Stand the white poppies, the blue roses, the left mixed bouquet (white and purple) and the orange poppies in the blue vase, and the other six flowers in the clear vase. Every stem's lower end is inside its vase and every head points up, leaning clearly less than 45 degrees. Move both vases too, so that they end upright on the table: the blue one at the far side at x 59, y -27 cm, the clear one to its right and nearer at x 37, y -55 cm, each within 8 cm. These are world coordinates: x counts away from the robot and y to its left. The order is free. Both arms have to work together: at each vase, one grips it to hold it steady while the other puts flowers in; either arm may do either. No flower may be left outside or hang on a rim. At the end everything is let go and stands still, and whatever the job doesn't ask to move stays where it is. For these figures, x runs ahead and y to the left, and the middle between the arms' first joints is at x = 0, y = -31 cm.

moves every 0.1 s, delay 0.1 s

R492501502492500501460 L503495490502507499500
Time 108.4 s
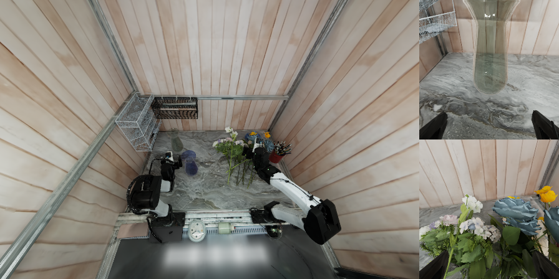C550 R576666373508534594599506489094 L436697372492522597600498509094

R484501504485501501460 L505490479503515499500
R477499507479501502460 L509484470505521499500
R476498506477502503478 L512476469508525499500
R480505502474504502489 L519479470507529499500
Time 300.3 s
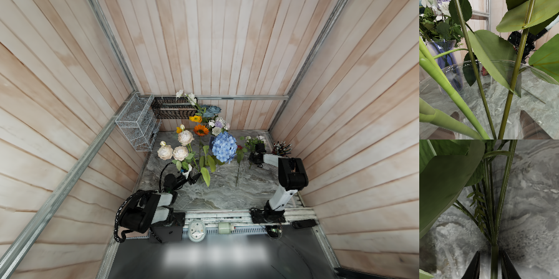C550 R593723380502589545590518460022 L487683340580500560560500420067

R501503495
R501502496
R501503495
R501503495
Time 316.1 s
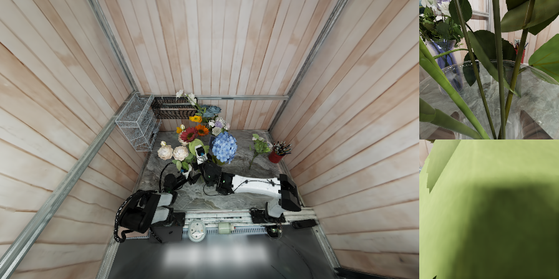C550 R485637345457500590590496543003 L487684340580500559559500420067

R508519499498503513498
R507517499498503512498
R506523500497503511498
R505520501496503511498
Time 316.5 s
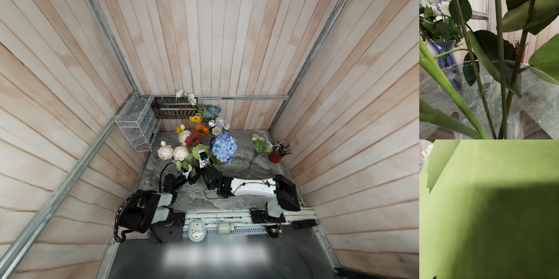C550 R487647345459501591591502541003 L487684340580500559559500420067

R505520501496504511498
R504512501497503510498
R504509501497503509498
R503507501497502508498
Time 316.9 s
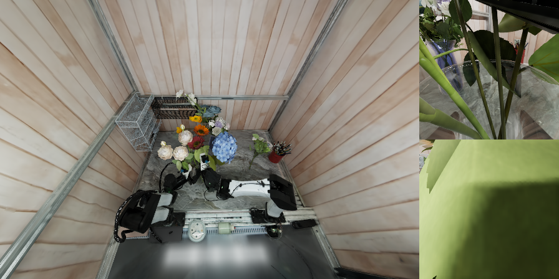C550 R488655345462503592592508538003 L487684340580500559559500420067

R503508501497502508498
R502510501497502506498
R502509501497502506498
R502507502498502505498
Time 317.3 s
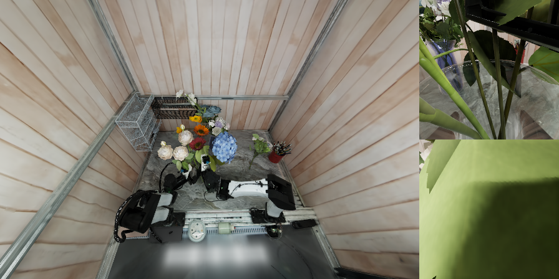C550 R488658345462504593592512537003 L487684340580500559559500420067

R503507502498502505498
R502509502497502505498
R501509501497501504498
R500507501498501504498
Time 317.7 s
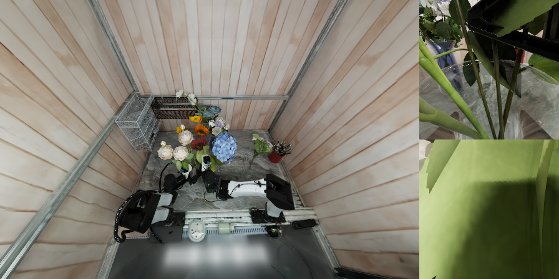C550 R489660346465505594593515534003 L487684340580500559559500420067

R500505500498500503498
R499505500
R499505499
R499504499
R499504499
R499504499
R499504499
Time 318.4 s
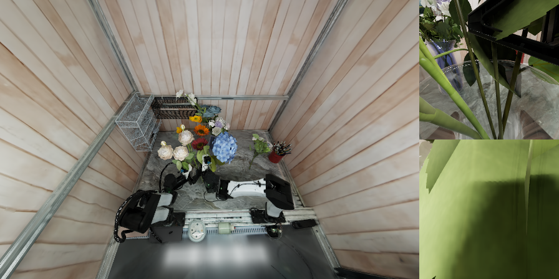C550 R490660346466505594593517533003 L487684340580500559559500420067

R499504499
R499504499
R498503499
R498503499
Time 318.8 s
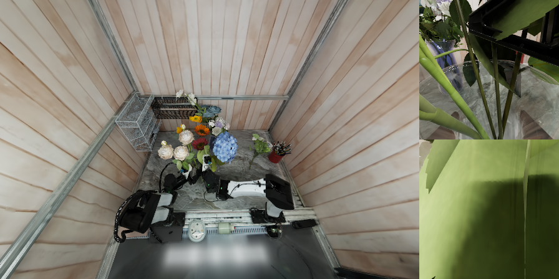C550 R490661346466505594593518533003 L487684340580500559559500420067

R498503499
R498503499
R498503499500499500519
R498503499500499500519
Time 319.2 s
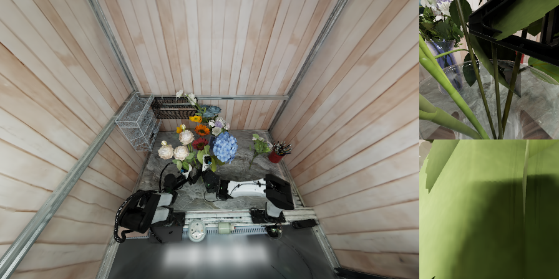C550 R490661346466505594592519533005 L487684340580500559559500420067

R499503500500500498514
R504502503501502495500
R505498503502503495500
R505497503502502495500
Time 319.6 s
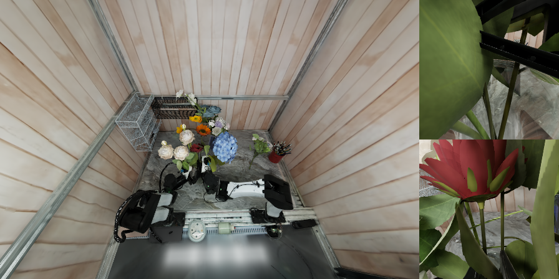C550 R488662345462505592590523536020 L487684340580500559559500420067

R504497503502502496500
R504497502501502496500
R516495478501503498500
R529494454501503498500
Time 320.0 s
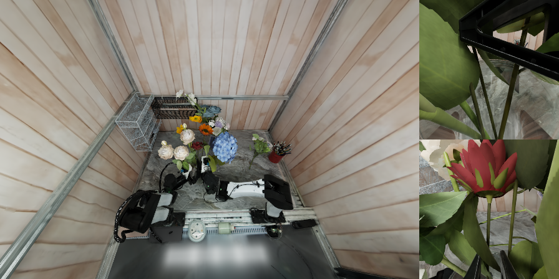C550 R488662344462505592591520537020 L487684340581500559559500419067

R547493440499504499500
R553484437498505502500
R565479457493508504500
R576485475488511503500
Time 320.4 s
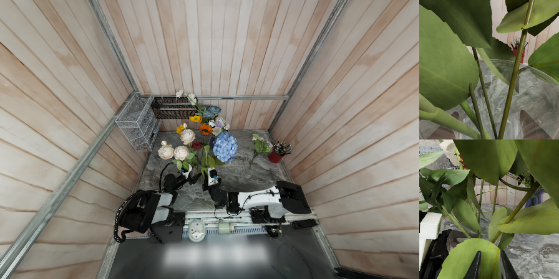C550 R500663326463509593593512535020 L487684340581500559559500419067

R585497494483514499500
R589509504480515495500
R588516512478515492500
R590517516476515491500
